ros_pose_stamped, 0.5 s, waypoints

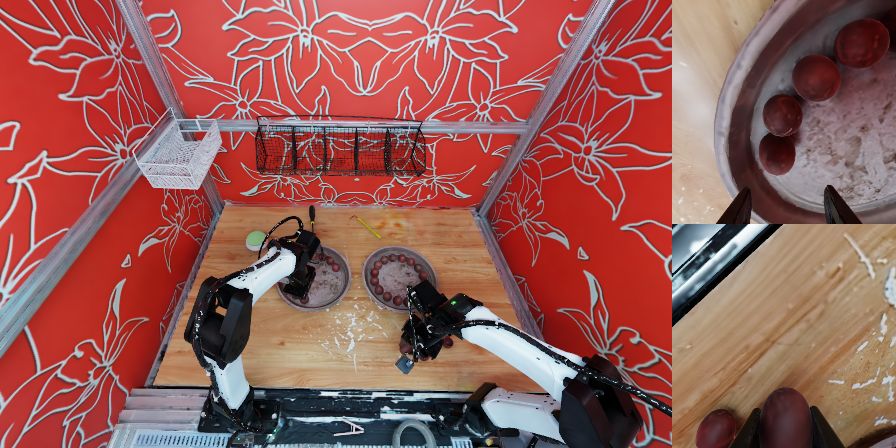R 157 -141 66, -5 32 -95, 66 72 21, 28. L 326 164 64, 10 -4 -99, 94 -31 10, 48. Camera -92 60 861, 66 0 -75, 1 -100 1
right_pose: {position: {x: 0.1573, y: -0.1411, z: 0.0659}, orientation: {x: -0.346, y: -0.924, z: -0.141, w: 0.078}}
right_gripper: {position: 0.0283}
left_pose: {position: {x: 0.3265, y: 0.1642, z: 0.0643}, orientation: {x: 0.809, y: 0.585, z: 0.028, w: 0.043}}
left_gripper: {position: 0.0479}

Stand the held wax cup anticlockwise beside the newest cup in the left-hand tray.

right_pose: {position: {x: 0.2071, y: -0.0774, z: 0.1389}, orientation: {x: -0.451, y: -0.803, z: -0.315, w: 0.231}}
right_gripper: {position: 0.0233}
left_pose: {position: {x: 0.2711, y: 0.1016, z: 0.1399}, orientation: {x: 0.931, y: 0.322, z: 0.061, w: 0.161}}
left_gripper: {position: 0.0525}
